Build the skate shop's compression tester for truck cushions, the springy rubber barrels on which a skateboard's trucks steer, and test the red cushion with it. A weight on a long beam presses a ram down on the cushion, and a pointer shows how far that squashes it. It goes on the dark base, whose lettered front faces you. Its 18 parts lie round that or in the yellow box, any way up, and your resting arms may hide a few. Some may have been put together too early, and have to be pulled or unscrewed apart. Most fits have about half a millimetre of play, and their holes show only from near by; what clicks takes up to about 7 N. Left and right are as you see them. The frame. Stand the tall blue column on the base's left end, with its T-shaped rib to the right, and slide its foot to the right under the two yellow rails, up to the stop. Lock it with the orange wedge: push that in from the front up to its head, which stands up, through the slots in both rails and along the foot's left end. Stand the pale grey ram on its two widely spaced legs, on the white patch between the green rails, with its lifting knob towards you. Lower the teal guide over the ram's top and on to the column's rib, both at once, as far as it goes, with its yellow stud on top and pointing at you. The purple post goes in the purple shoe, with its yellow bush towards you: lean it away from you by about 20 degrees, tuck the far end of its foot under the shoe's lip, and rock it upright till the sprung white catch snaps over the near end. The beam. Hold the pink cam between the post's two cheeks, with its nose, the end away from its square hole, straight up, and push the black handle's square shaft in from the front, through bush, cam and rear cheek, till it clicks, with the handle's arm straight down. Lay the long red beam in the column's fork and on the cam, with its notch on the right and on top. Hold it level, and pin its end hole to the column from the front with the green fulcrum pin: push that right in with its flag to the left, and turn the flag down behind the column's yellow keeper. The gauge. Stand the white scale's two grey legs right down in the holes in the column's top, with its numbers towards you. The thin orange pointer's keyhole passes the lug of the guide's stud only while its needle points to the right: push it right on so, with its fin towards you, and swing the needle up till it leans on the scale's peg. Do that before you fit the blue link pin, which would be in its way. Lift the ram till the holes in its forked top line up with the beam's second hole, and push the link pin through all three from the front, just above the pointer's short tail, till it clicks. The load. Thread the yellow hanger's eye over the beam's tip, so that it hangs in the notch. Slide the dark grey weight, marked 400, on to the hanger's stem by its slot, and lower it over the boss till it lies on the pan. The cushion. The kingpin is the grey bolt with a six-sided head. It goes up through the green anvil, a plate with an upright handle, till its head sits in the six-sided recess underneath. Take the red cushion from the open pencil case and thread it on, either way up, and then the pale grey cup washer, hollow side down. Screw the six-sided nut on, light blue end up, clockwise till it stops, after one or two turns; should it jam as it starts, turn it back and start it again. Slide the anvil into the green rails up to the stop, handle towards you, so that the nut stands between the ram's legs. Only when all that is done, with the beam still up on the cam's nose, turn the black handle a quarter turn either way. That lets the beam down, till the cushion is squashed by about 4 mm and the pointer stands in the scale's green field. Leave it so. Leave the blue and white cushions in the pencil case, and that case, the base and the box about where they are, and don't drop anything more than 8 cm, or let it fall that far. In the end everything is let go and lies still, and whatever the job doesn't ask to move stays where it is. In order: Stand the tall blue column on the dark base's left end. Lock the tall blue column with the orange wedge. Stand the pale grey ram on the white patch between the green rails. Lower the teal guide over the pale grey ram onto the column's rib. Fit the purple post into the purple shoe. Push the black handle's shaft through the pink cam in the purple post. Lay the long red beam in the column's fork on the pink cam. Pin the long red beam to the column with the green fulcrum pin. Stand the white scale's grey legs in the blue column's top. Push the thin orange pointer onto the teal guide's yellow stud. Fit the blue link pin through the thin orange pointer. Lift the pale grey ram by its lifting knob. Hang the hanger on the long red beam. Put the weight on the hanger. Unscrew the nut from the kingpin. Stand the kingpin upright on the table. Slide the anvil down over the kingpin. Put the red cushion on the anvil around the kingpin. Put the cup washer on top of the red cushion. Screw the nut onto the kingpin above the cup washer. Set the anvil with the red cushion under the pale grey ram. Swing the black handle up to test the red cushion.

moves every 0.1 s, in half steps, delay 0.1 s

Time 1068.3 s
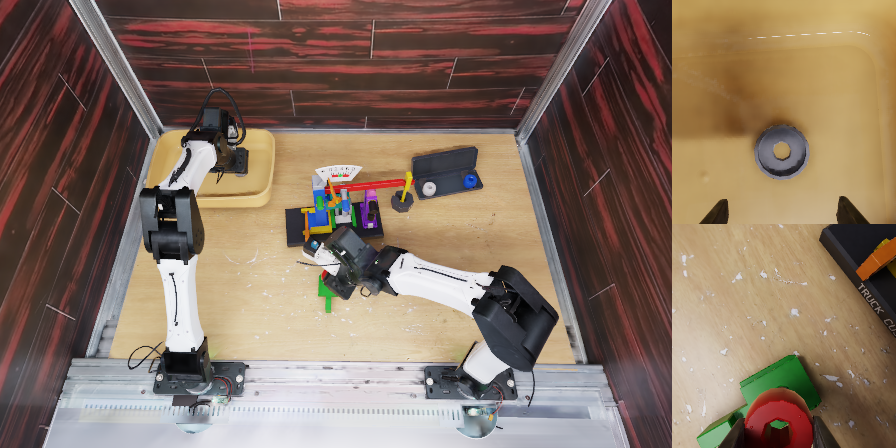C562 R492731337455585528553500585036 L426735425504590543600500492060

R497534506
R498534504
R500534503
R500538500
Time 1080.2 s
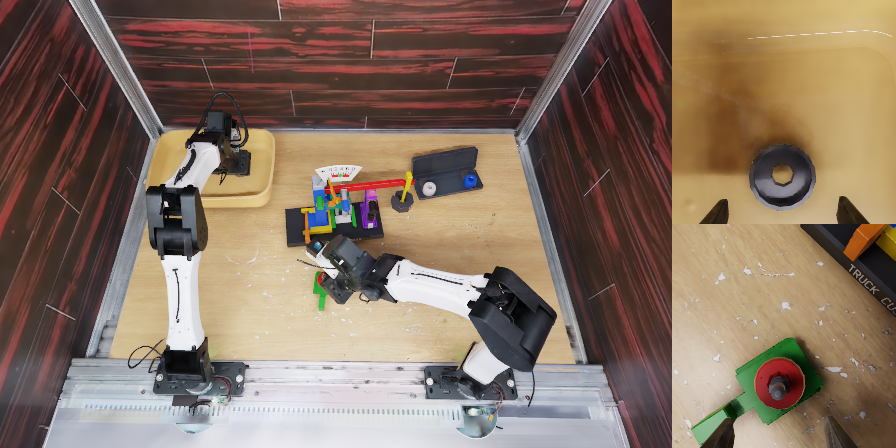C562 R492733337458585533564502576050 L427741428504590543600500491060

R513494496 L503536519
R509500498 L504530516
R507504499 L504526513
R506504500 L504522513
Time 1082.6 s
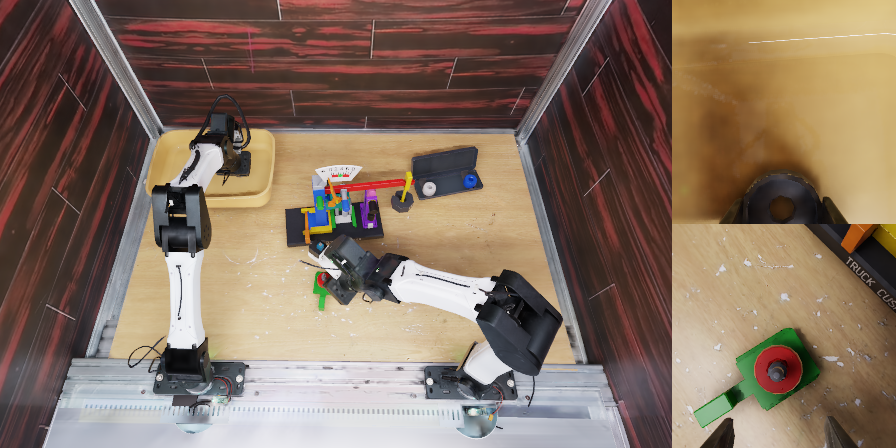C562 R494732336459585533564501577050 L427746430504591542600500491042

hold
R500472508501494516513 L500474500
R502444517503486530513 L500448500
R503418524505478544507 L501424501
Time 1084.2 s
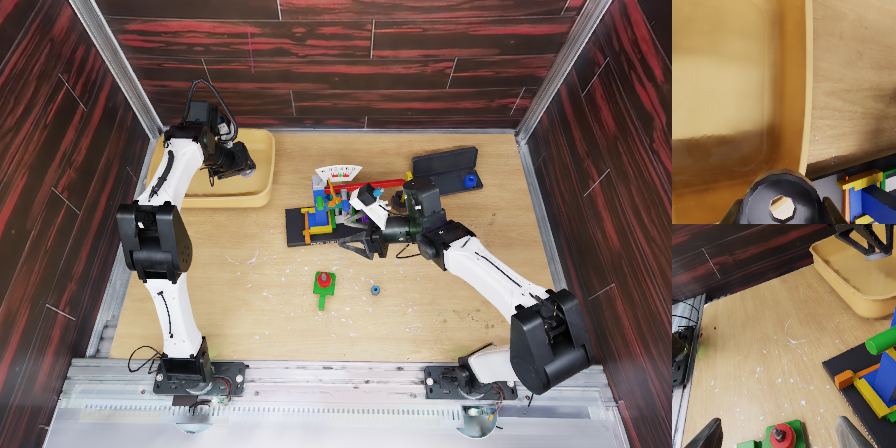C562 R500696349408536516527527593063 L440715407535587535593462502042

R478414509510474540500 L556428449505494458490
R474410510508474541500 L559422449506494456490
R468404510510474543500 L562420446506494454490
R468412510508476539500 L556432446505496458490
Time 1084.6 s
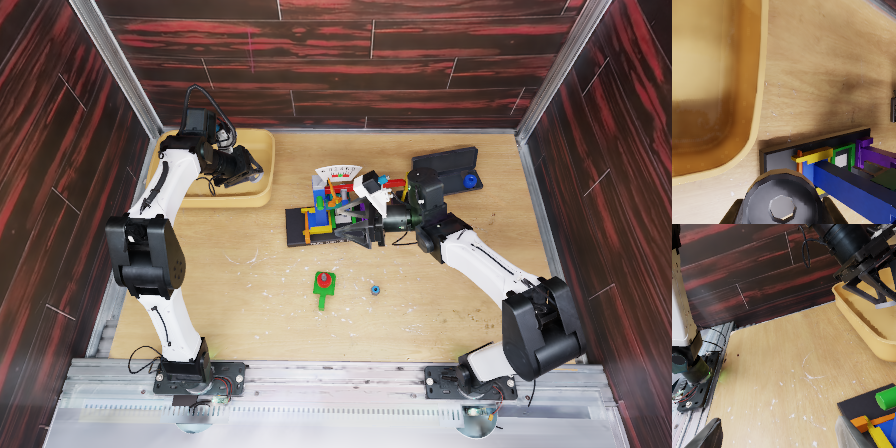C562 R497686351401516506510529595063 L448709398550579535583444508042

R479430503509482527500 L556430443505496455490
R486446497511488517500 L559428443508496452490
R493458495509492510500 L552434447506496456490
R493470498507494507500 L556428446508496455490
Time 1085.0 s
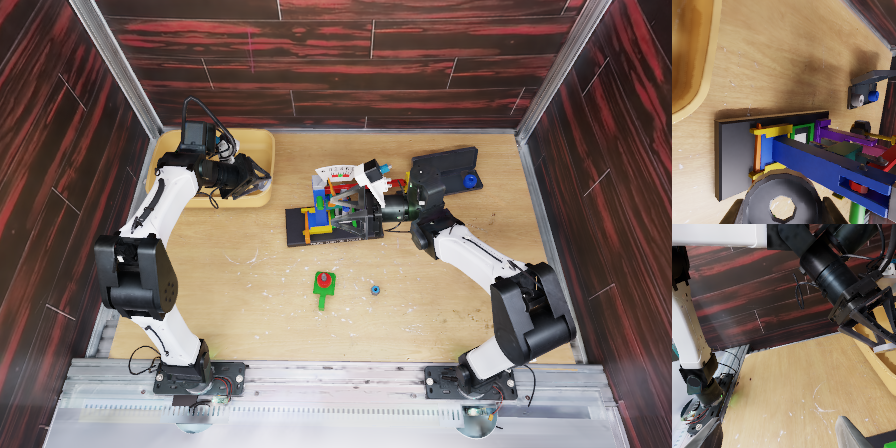C562 R494679353400504501502528596063 L455704388562570535571431514042

R493478498504494504500 L558424444508496452490
R493480498504496504500 L552434447506496456490
R494488500 L552430444505496455490
R494496500 L555426444506496454490
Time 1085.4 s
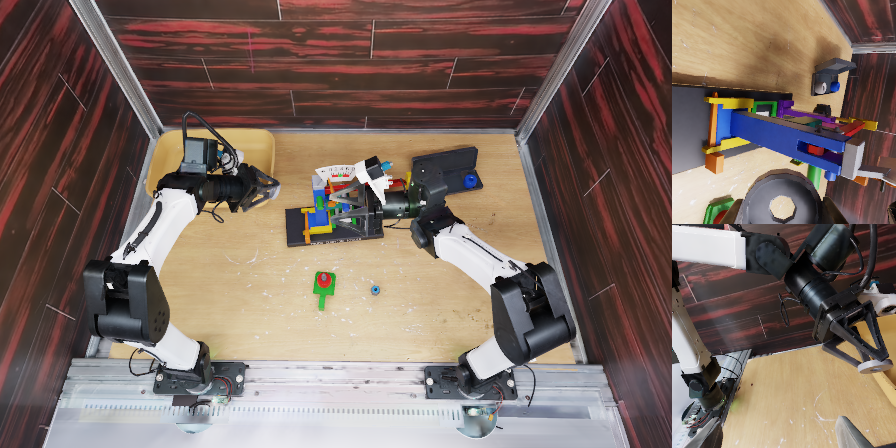C562 R494676353400501499499526597063 L462699379572559537557420518043

R497500500 L547434448507496458490
R497502500 L549430444508496455490
L549426444508494452490
L545432448506496456490
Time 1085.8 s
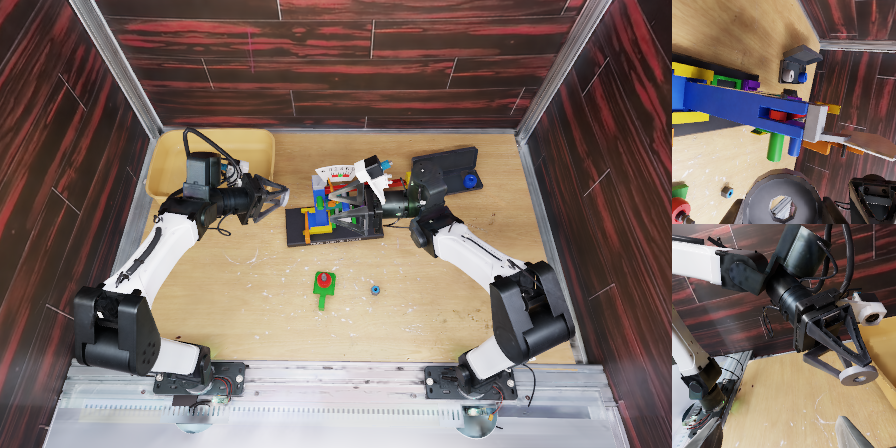C562 R494676353400501499499526597063 L468694370580546539541411522043

L546424447508496455490
L542422451509496456490
L539428448507496458490
L524438467508494468490
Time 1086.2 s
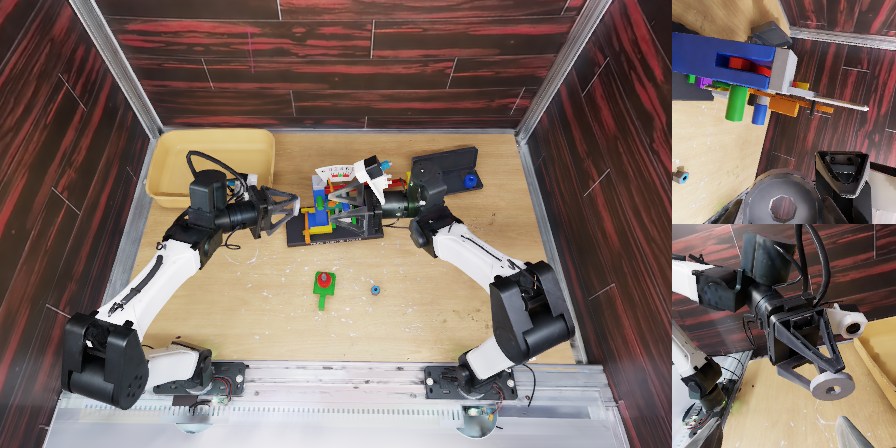C562 R494676352400501498499526597063 L476689361586532540524406525043

L517442477510492472490
L514448479510492475490
L515454475508494476490
L512454475509496478490
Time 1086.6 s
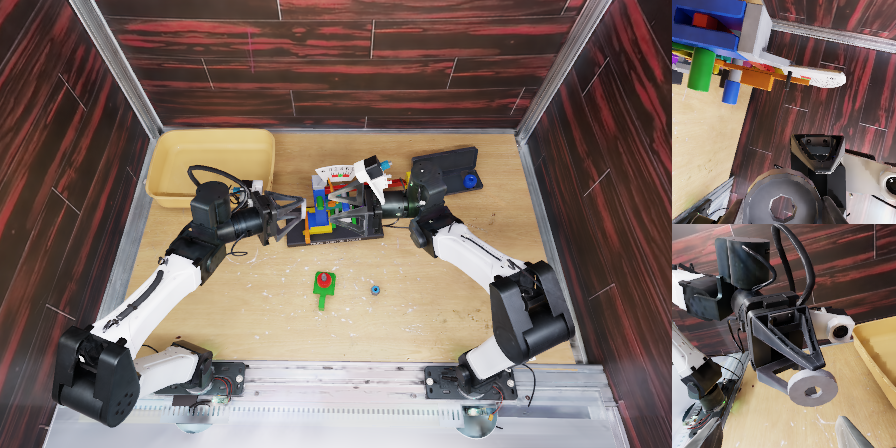C562 R494676352400501498499526597063 L479685358588524541514405526043

L508456479511496479490
L506460480511496482490
L505462482511496482490
L505462482512496484490
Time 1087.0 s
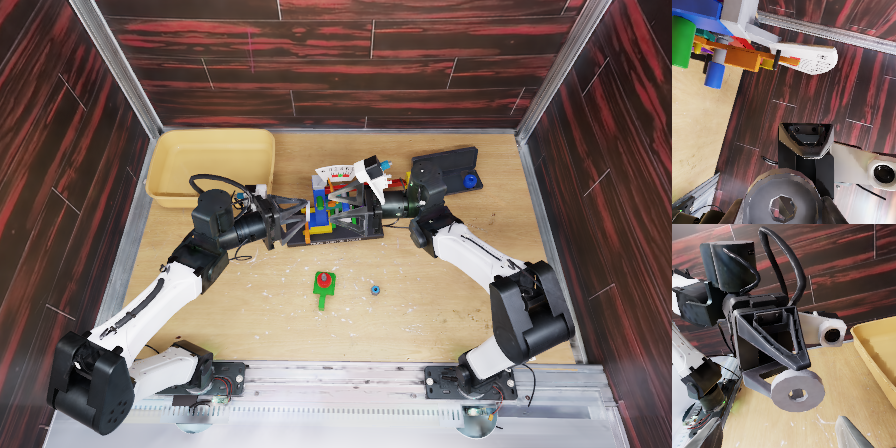C562 R494676352400501498499526597063 L482682354589518542506404528043

L504462480512496484490
L501464483512496486490
L499466487510498488490
L495470491510498491490
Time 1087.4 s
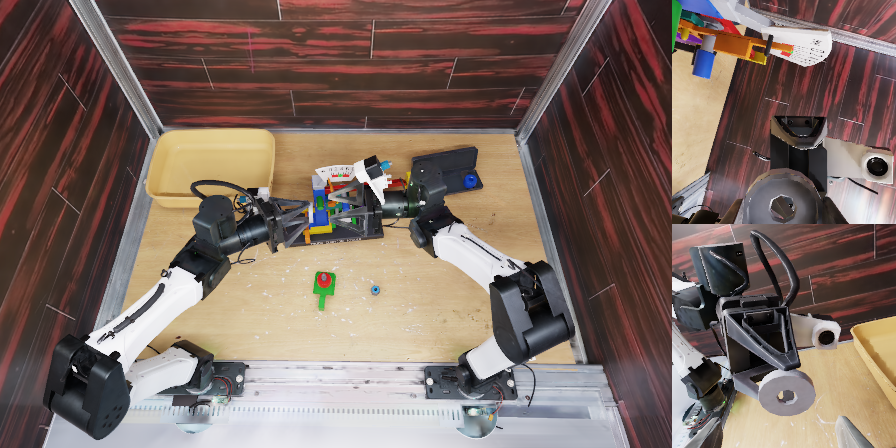C562 R494676352400501498499526597063 L483680353589515543502404528043

L495474491512498492490
L496476490512498492490
L496476490512500492490
L498478491510500493490
